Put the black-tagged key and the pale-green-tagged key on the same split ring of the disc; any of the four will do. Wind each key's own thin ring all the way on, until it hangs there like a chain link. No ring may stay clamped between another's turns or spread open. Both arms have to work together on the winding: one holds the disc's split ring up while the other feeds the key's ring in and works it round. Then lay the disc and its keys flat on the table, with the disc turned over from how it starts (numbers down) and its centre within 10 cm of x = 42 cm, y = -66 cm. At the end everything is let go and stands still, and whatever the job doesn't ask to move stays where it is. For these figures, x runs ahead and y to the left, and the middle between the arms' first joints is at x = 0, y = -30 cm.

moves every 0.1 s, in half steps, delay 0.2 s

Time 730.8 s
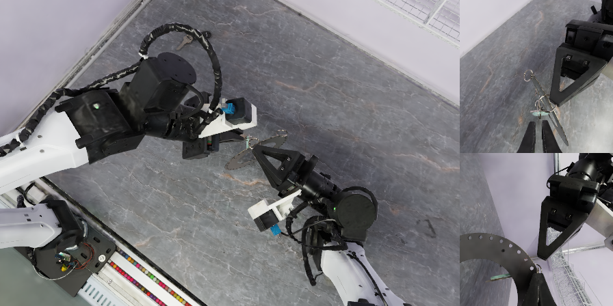C574 R513651293418488556517402505002 L505647298578563504501506400006

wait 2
L501502502500500493500
L501504502499500486500
L504506502500502480500
L506500501499502476500
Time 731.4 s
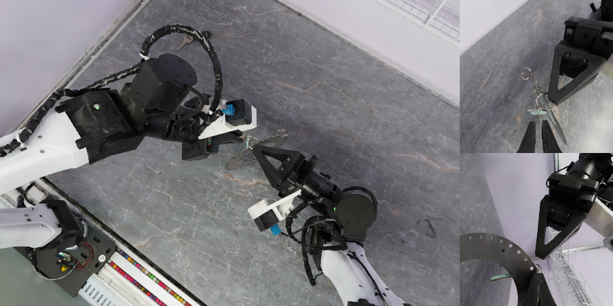C574 R513651293418488556517402505002 L505648297577563504500505400006

L509486506502502469500
L510482507504502468500
L512480506502502466500
L513480508502502466500
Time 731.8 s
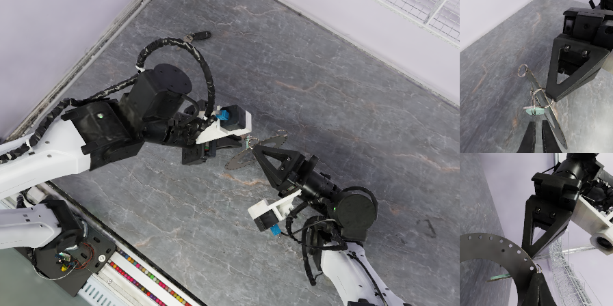C574 R513651293418488556517402505002 L505652297581558502500504400006

L510476507504502472500
L509474506505502479500
L506472505505502484500
L502480503503502488500
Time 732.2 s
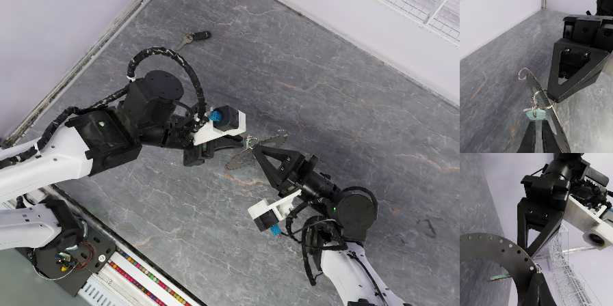C574 R513651293418488556517402505002 L506653297587549502501503400006

L500486503501502492500
L498490501502502493500
L498490501
L500492500
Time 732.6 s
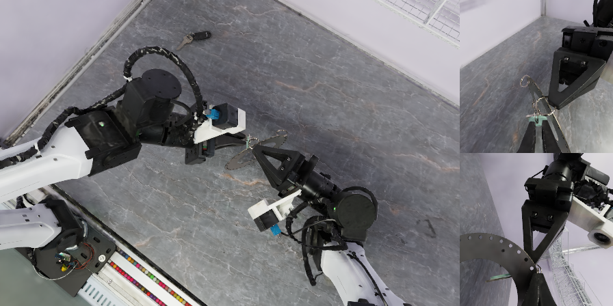C574 R513651293418488556517402505002 L507651297589546502500504400006

L500496500
hold
hold
hold
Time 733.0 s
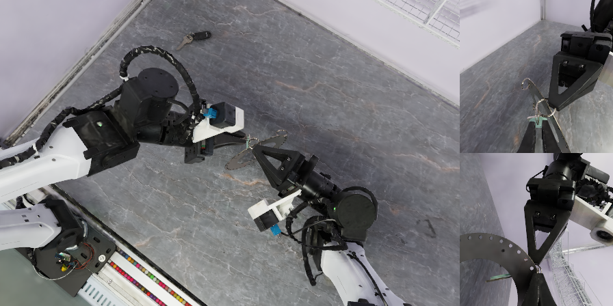C574 R513651293418488556517402505002 L507650297590544502499505400006

hold
L500502503
L498502504
L498502504
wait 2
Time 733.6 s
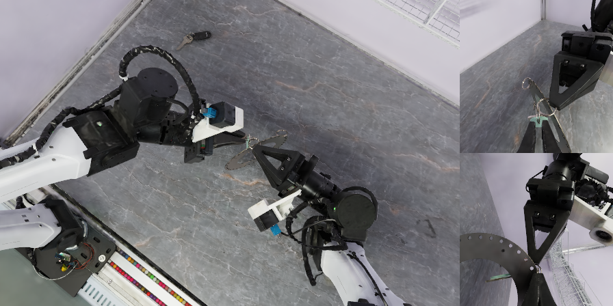C574 R513651293418488556518402505002 L507650298590544502500505400006

hold
L503502500
L503504500
L506504501
L507506500
L507506500
L510506500
L508506501
L508506501
L507504502
L507504502
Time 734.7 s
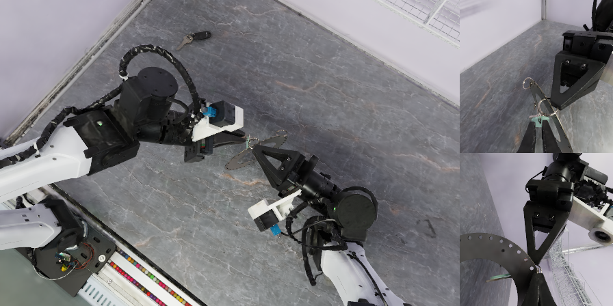C574 R513651293418488556518402505002 L507650298590544502500505400006

L506504501
L506500501
L503498500
hold
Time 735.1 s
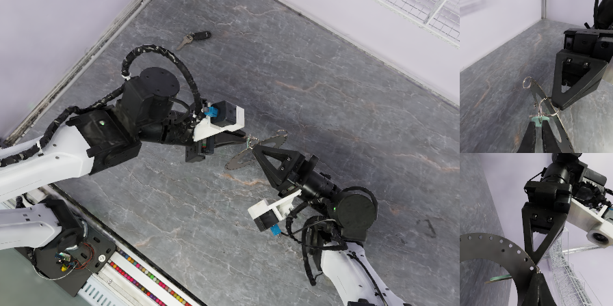C574 R513651293418488556518402505002 L507651298590544502500505400006

L501498502
hold
hold
hold
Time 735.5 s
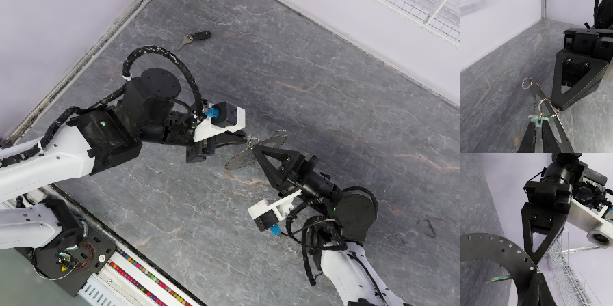C574 R513651293418488556518402505002 L507651298590544502500505400006

hold
L501496502
L503496500
L503496500
L503494500
L503494500
L503494500
L503496500
hold
